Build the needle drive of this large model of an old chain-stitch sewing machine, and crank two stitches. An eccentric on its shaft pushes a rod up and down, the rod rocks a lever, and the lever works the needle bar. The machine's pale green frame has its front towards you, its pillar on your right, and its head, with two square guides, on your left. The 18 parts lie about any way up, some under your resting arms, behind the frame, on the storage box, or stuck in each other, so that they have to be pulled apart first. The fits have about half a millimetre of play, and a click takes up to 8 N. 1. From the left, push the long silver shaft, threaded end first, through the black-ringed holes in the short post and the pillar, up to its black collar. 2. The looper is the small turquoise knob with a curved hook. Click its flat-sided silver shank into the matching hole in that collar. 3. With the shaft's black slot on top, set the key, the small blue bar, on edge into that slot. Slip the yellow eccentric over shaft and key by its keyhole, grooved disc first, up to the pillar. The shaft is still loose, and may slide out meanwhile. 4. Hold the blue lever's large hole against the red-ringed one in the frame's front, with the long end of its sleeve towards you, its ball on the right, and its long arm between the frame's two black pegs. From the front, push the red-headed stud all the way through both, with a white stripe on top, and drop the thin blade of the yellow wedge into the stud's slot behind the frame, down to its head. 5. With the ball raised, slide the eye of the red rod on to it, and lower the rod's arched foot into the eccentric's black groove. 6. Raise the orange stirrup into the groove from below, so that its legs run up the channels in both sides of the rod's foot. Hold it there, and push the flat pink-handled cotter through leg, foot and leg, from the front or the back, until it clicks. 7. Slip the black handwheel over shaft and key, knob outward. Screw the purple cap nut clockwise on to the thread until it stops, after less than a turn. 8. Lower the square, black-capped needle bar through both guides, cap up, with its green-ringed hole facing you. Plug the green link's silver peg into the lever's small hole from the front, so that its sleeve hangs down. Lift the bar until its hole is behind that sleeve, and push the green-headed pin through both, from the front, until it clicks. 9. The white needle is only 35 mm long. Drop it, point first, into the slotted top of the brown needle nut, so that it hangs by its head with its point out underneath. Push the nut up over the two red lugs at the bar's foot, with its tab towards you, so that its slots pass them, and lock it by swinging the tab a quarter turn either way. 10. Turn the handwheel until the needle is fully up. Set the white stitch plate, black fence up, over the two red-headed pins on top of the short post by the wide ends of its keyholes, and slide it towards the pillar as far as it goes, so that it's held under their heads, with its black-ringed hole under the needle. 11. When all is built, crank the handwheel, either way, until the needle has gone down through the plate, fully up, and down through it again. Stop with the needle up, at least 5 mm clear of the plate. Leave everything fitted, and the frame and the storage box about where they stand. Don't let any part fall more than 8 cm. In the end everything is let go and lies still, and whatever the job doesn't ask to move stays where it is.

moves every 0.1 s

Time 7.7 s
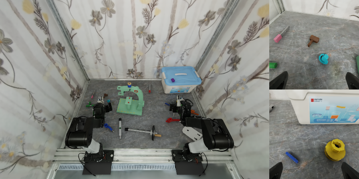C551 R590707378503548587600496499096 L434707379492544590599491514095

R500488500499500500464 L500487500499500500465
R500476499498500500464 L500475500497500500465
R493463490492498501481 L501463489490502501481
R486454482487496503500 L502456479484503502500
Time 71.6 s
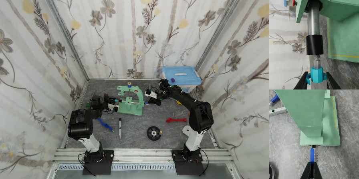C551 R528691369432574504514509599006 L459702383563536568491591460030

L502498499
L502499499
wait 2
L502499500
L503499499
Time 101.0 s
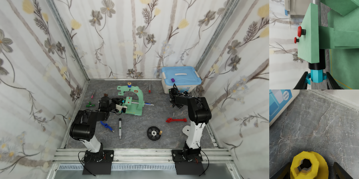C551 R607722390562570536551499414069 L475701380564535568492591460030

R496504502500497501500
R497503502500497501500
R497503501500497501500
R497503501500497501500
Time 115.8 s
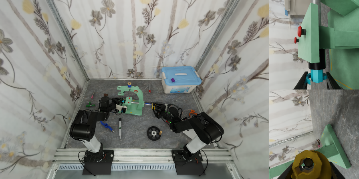C551 R538700366438524575495594466053 L475701380564535568492591460030

R491500501
R491501501
R490501501
R490501501
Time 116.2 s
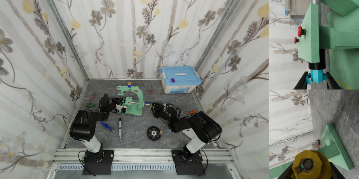C551 R535700367438524575495594466053 L475701380564535568492591460030

R491500501
R490500501
R491500501
R494500500
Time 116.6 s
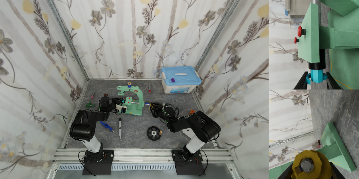C551 R533700367439524575495594466053 L475701380564535568492591460030

R495500500
R496500500
R495500500
R496500500
R496500500
R497500500
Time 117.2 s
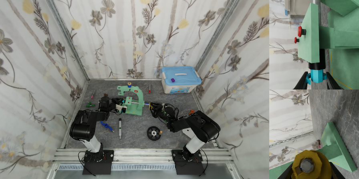C551 R532700367439524575495594466053 L475701380564535568492591460030

R498500500
hold
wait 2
R494500501
R489500501
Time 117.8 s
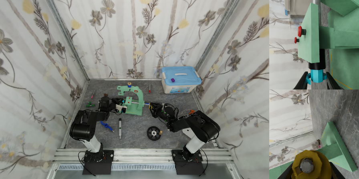C551 R532700367439524575495594466053 L475701380564535568492591460030

R484500502
R481500503
R485500503
R485500503
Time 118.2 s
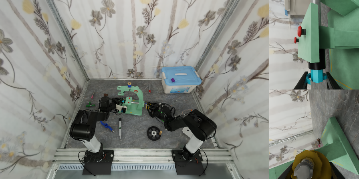C551 R526700368438524575496594465053 L475701380564535568492591460030

R486500502
R487500502
R491500502
R494499500500499500490
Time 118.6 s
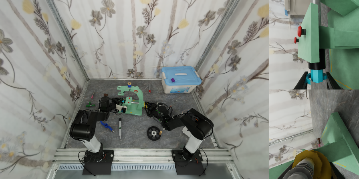C551 R522700369438525575496594466053 L475701380565535568492591460030

R496498499501498501490
R495497497501497501490
R493496496501496502490
R493496497501496502490
R493496497501497502490
R495497498501498501490
R498499499500499501490
R499499500
R499500500500500500490
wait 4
R499500500500499500519 L501500499500500501519
R499500500500499500519 L501500500500500501519
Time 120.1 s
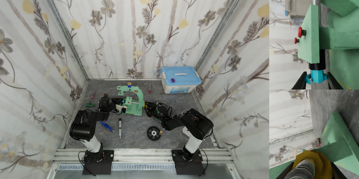C551 R521699369437524574495594466064 L478700379568534564491591460041

R500500500500500500514 L500500500500500501514
R505506497 L483503511501490503500
R506507497 L476506515500486505500
R506507497 L477506516500486505500
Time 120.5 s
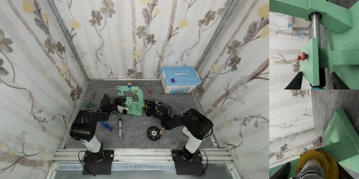C551 R520698369437523574495594467071 L481699377573532560491592461048

R505506497 L480506514500487505500
R504504498 L484506512500489505500
R503501500 L488505509500491504500
R502500501 L491504507500493503500
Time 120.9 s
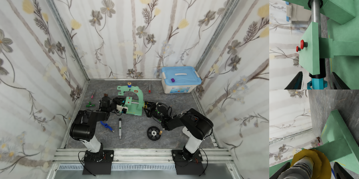C551 R521700368437525574496594465071 L478700379568534565491592461048

R502499501 L493503505500495502500
R502499501 L496502502500497501500
R501499501 L498502501
R501498501
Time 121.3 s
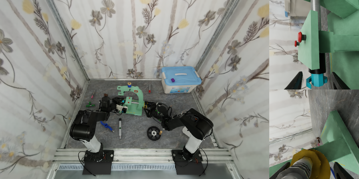C551 R521700368437525574496594465071 L476701380565535567491591460048

R501498501
R500498501
R500498501
R500498501
R500498501
R505496493 L494496492
R511494486 L487492485
R518489478499499497464 L483489481497496498482
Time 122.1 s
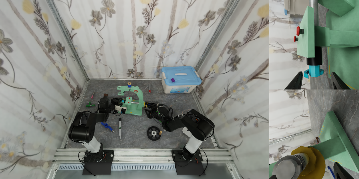C551 R523700366438526574497594465063 L473700378563535569492591460044

R520482476498499493464 L485487480494491495482
R515473481494498486480 L489494483489487493490
R510470488491497479500 L488502487485483492500
R505486493489497480500 L490506493486485493500
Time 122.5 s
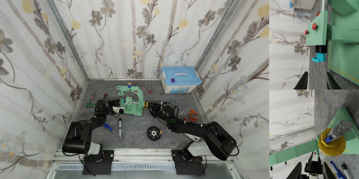C551 R526684361438527574502594467035 L468696373557536574503589455030

R504492496486497476500 L489508494486484493500
R505501495483496471500 L489510492486482492500
R505501495485496475500 L492508493488485494500
R508488500488495476500 L491507493488484493500
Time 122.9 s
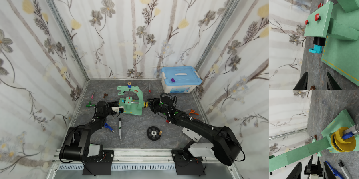C551 R525677363442544569520589459035 L465697371548540578516584447030

R511488504488494474500 L488508494487482493500
R510492504490495478500 L490508495489485494500
R512499513490494477500 L490509494488484493500
R516511518488492473500 L489510493487482492500
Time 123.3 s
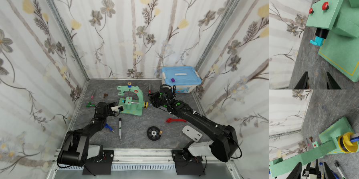C551 R527669368450557565536582456035 L462698369539545580529577443030

R514513517489493477500 L491509493489485494500
R513512520491491478500 L489508493489484493500
R514517520492489477500 L488509493487482493500
R511514518493491480500 L490509493489485494500
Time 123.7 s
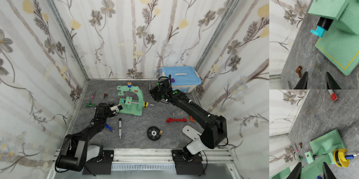C551 R530670379459570559554571454035 L459700367530551581543569441030

R512521520495490479500 L490507493489484494500
R512526519495489478500 L488505493489482493500
R510522518496491481500 L491503495491485494500
R512527522498491479500 L490501496491484494500
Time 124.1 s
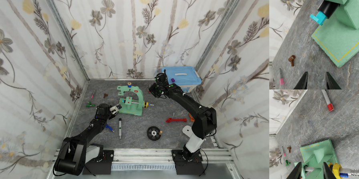C551 R531676387467577554569559458035 L456703364521558579555560441030

R512530521500491478500 L489499497490482493500
R510524518500492481500 L492496498492485494500
R510529520502492480500 L491495498493484493500
R510531522503492479500 L490497496491482493500
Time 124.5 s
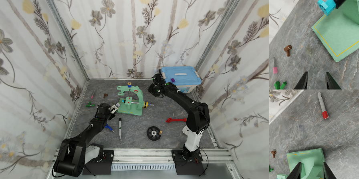C551 R533684393477582553581546464035 L454704363514564575567550445030

R509525520504493482500 L492497497493485494500
R507527523505493481500 L491495497492484494500
R506528525507492480500 L490496496491482493500
R505522522507494483500 L492495497493485495500
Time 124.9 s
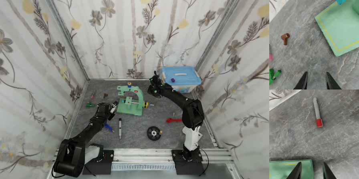C551 R535694399488583555590532472035 L451705361507570571578541452030

R505527524508493482500 L490496496492484494500
R504529525509493480500 L489499493490482494500
R503526521508494483500 L491498495492485495500
R503533520507494481500 L490499495491484495500
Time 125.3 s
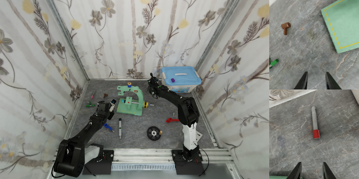C551 R536701406497579561596520479035 L449705359501575566586532461030

R503536521508494479500 L488502493489482494500
R502530517507495483500 L489501494491485496500
R503531517505496485500 L487500493490482495500
R504529517504497487500 L485501492489481494500
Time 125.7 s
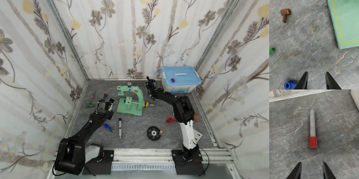C551 R537710411505574567599507485035 L446706357497581558593524472030

R503520514503498490500 L483501491487478493500
R502513509502498493500 L482502490486477493500
R501504506501499496500 L484503487485477492500
R500499505 L484503486485476492500
